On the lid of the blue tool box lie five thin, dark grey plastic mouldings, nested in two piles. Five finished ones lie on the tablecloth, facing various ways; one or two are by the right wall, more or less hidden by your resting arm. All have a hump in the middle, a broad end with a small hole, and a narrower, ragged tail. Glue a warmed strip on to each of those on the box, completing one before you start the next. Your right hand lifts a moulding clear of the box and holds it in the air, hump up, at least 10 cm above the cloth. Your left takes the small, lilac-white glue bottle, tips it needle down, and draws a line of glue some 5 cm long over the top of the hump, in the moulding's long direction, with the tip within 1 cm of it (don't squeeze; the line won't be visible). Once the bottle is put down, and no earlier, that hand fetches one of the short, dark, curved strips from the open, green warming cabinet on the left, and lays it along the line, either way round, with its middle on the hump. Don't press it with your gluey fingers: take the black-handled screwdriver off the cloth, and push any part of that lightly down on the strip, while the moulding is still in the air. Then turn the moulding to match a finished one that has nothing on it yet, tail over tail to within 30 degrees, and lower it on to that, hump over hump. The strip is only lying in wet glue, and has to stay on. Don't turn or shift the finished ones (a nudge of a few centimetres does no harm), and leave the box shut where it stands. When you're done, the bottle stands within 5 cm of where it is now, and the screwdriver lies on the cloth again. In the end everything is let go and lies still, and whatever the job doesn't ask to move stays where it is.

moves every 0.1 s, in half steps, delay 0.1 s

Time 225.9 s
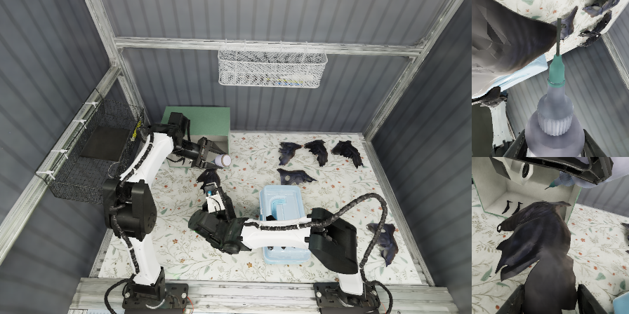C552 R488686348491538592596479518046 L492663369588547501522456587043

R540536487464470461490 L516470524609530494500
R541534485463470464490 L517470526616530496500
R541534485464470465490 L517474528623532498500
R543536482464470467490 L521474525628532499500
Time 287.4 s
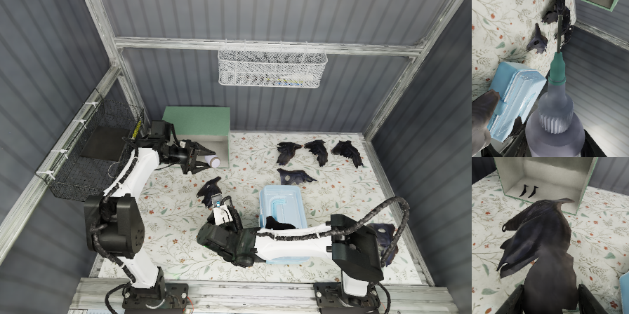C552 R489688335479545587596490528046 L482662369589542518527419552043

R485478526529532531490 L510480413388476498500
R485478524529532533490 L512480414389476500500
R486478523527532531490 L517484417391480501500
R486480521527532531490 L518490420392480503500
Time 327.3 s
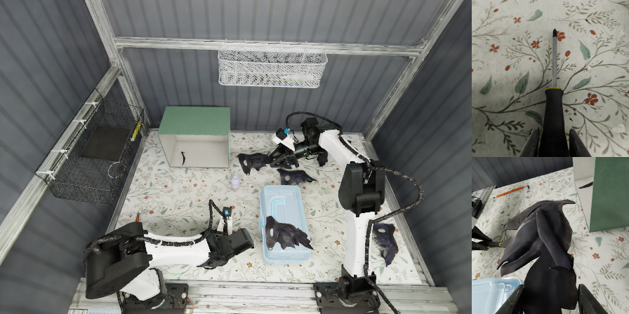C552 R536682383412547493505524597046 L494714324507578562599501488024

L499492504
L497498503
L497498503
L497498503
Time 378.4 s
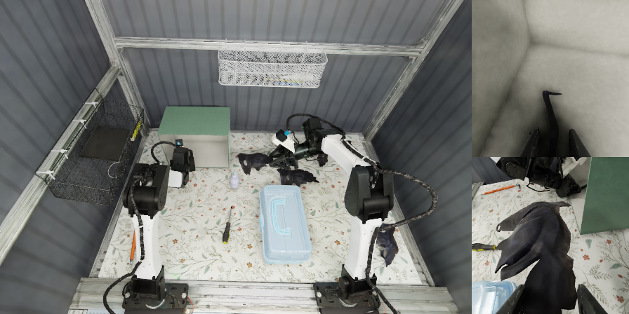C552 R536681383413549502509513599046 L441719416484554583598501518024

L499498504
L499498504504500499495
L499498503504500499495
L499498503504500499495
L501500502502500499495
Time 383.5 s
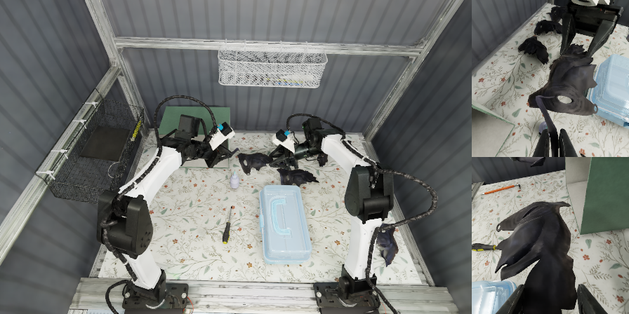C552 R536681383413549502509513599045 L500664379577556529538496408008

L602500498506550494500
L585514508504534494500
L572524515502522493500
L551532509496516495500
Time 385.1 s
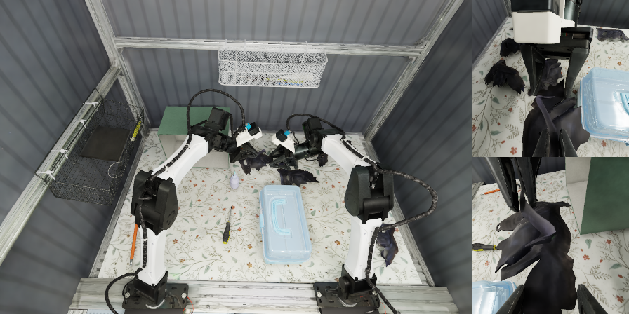C552 R536681383413549502509513599045 L521667381584553509512498401008

L500496500
hold
hold
L506502506504500499500
L514506510506498498500
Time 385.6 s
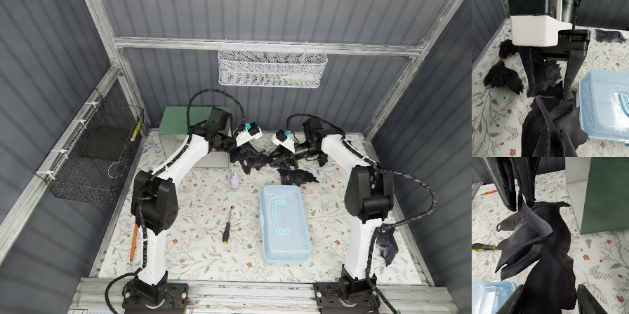C552 R536681383413549502509513599045 L521666380585552509511498401008

L518514511
L520524508501500502500
L513536506
L504540505493496504500
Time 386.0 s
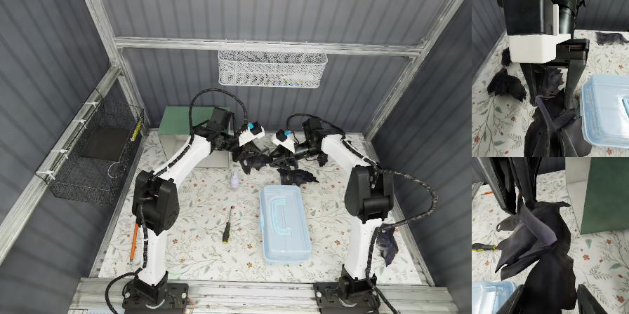C552 R536681383413549502509513599045 L524666381586550509510502400008

L499536504495496504500
L496532501493496504500
L495534497493496504500
L495534497491496505500
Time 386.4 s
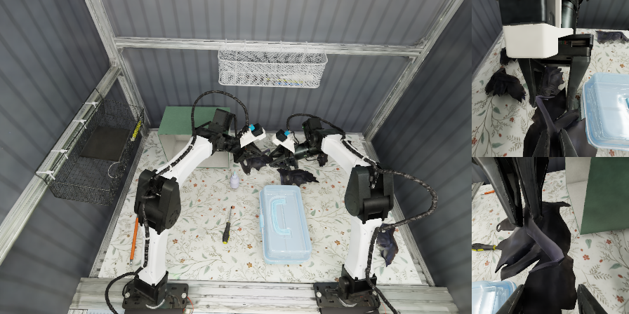C552 R536681383413549502509513599045 L525668382586550509509502400008

L495532497491496505500
L496526499493496504500
L496526499493496504514
L496526499493496504514
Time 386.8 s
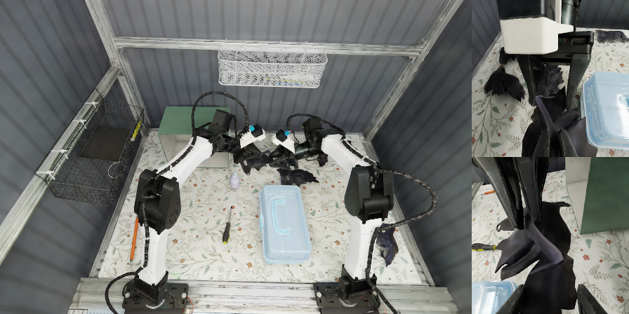C552 R536681383413549502509513599045 L525668381586551509509502400010

L496524499493496504508
L496518499495496504500
L496512501497496503500
L497508503
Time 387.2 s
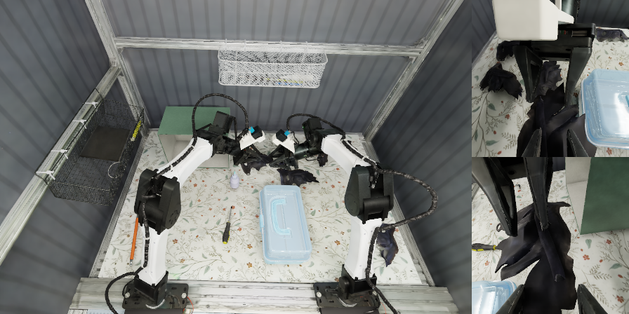C552 R536681383413549502509513599045 L525671381585551508510499400021

L497504503
L498504501
L491498492497500503500
L483494487493500504500
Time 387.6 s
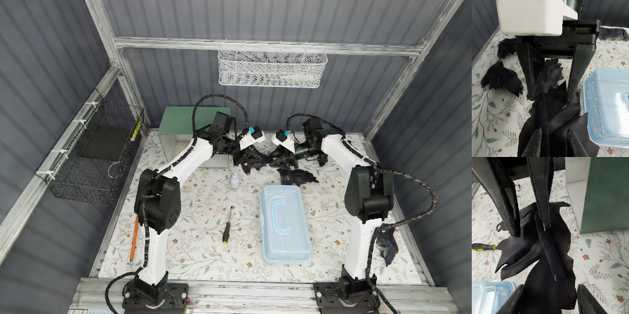C552 R536681383413549502509513599045 L524671381585552509511499401021

L476476485495500504500
L467458483497498503500
L457458478492480513500
L442458477490462520500
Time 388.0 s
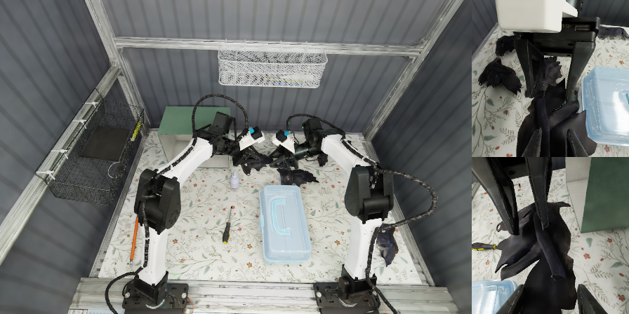C552 R536681383413549501510514599045 L523672381584554508512497401021

L433462461486446528500
L431466449484436528500
L430478434479428528500
L434492420479422528500
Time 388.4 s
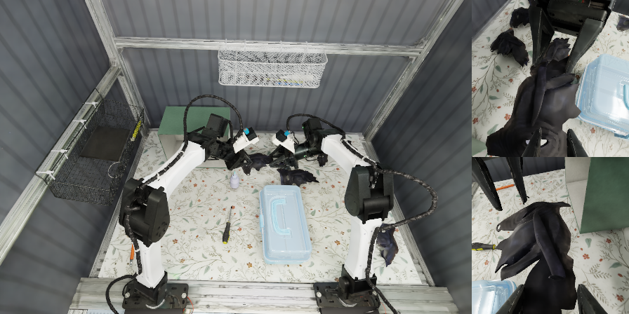C552 R536681383413549502510513599045 L514671374571567522536492407021

L434514418480414523530
L433526423483410520530
L436542430490404514515
L440548439501398510500
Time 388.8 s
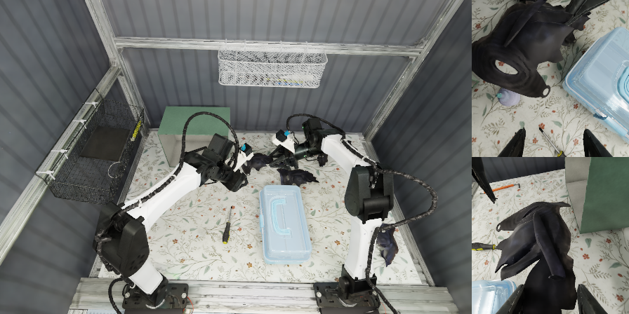C552 R536681383413549502510513599045 L506677357549580534568489428050

L451556438511400503500
L457556438520404496500
L465552442527416491500
L468548447529426486500
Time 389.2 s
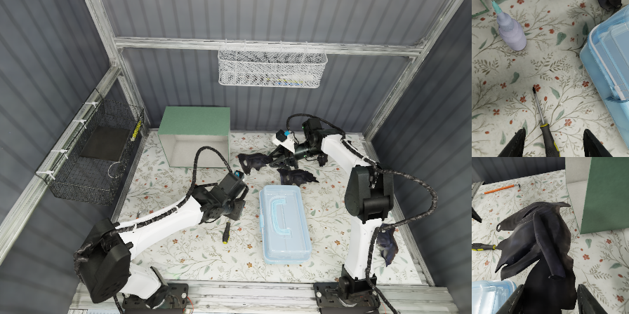C552 R536681383413549502509513599045 L500693340524585547591497459050

L475542454531440486500
L476538457529452486500
L480528464525464488500
L482522470520474491500
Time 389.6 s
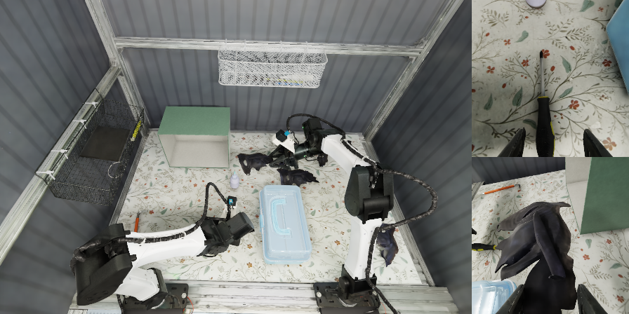C552 R536681383413549502509513599045 L497707326512581557598500479050

L486514482515482495500
L486510488511488501500
L487502498509490501500
L487498504508492504500
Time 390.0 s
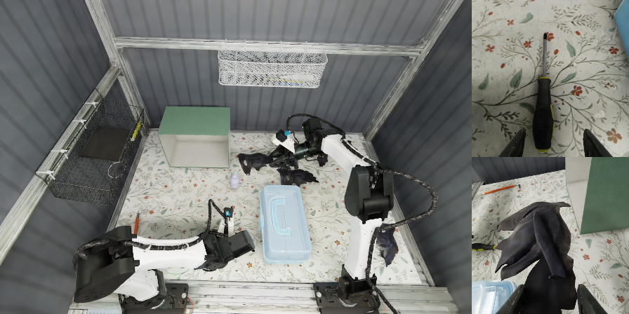C552 R536681383413549502509513599045 L496711321511578561599498485050

L488494508508494504500
L488494508508496504500
L488494508508496504500
L488494508508496506500
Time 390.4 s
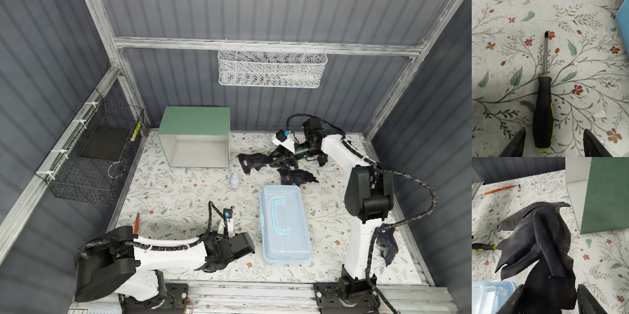C552 R536681383413549502509513599045 L496711321510578562599498486050

L490494507506498504500
L493496504
L494498502
L496498501
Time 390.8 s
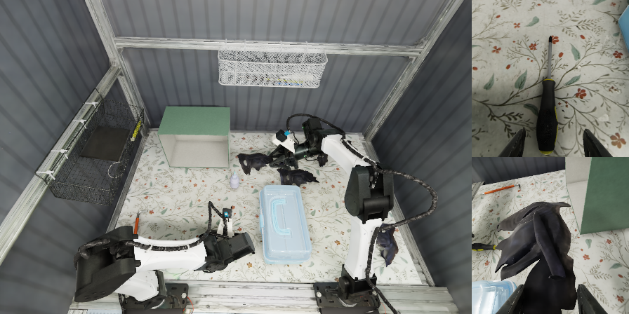C552 R536681383413549502509513599045 L495710322509576564599499488050

hold
hold
hold
hold
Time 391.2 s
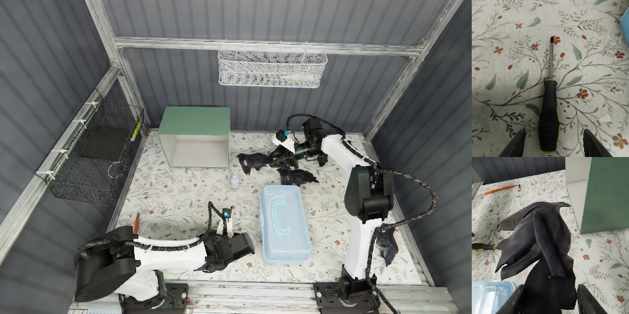C552 R536681383413549502509513599045 L494710322508576564599500488050

hold
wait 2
L513502508502504493500
L525504517505506488500
L523516524505506488500
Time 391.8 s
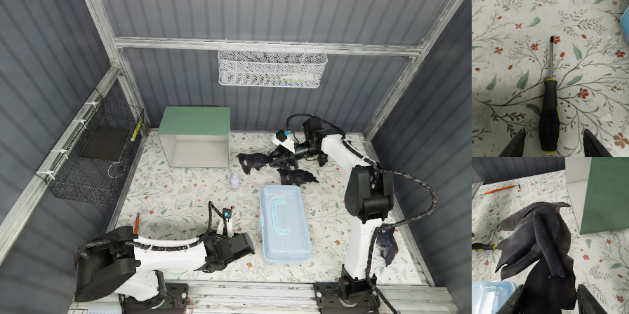C552 R536681383413549502509513599045 L495710322509576565599500487050

L517528528503506489500
L507542523500504494500
L505546515497504497500
L502542508496502499500
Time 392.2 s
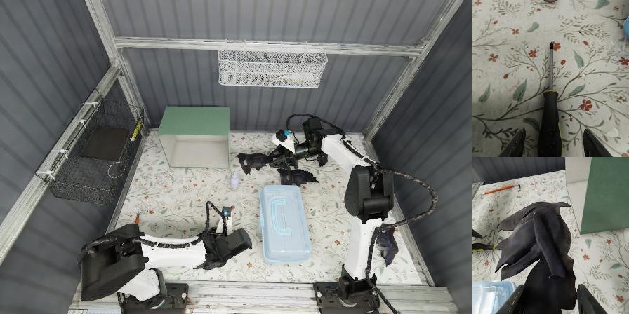C552 R536681383413549502509513599045 L494714326510574566599499486050

L499538503494502502500
L502526499494502500500
L504518499
L506512498495502497492
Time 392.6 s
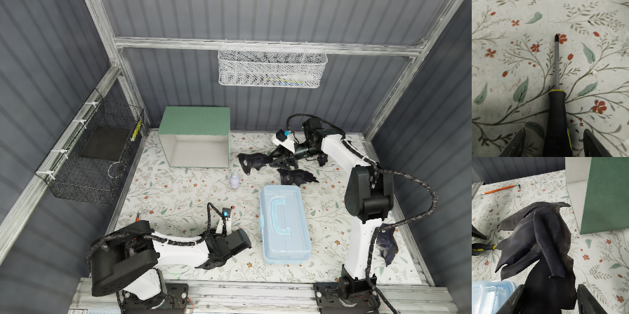C552 R536681383413549502509513599045 L493718327508575566599502486050

L506512498497502497492
L506512498497502497485
L506512498495502497485
L505510496495500497485
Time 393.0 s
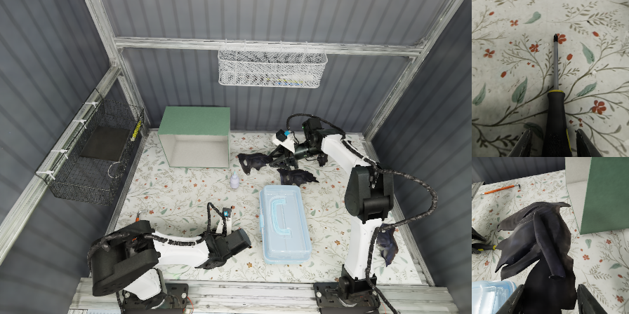C552 R536681383413549502509513599045 L493719327509575565599501485034

L504506499497500497485
L504502499499500498485
L502504499499500498492
L499502498498500501492
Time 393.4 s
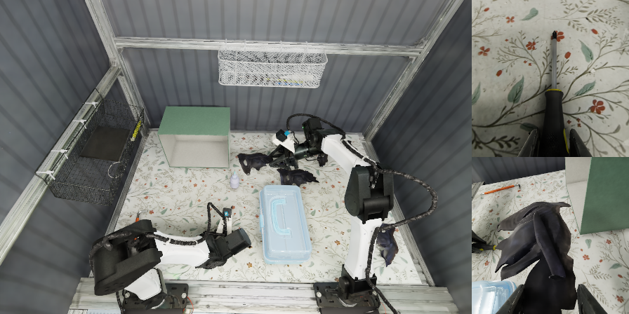C552 R536681383413549502509513599045 L494719327510576564599500485025

L489498493496500506492
L480494490493500511490
L482478491495500510490
L485462492496500508490
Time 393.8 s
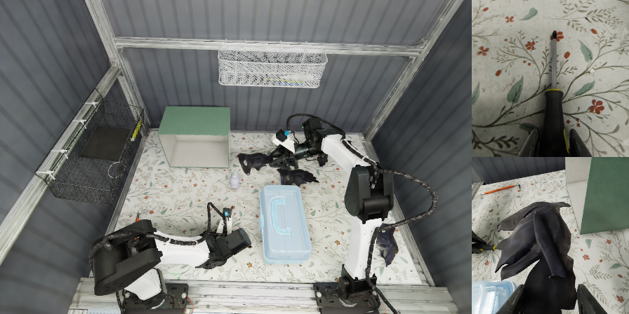C552 R536681383413549502509513599045 L494719326509576564599501485025

L499454498500500500490
L513448508504498492490
L518454511506498492490
L516462510506498492490
